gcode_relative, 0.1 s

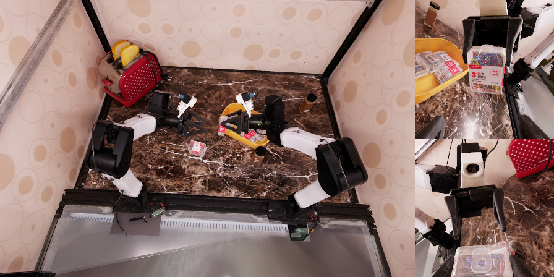R 287 -16 196, 7 98 -16, 79 -15 -59, 49. L 276 74 171, -7 -99 -14, -84 -2 55, 71. Camera -185 45 917, 48 0 -88, 5 -100 2

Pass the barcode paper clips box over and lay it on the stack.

T1 G91 G1 X0.4 Y1.0 Z-1.1 A0.2 B-0.1 C0.4 S34.1
T2 G91 G1 X-0.5 Y-0.3 Z0.1 A-0.3 B0.3 C0.2 S72.2
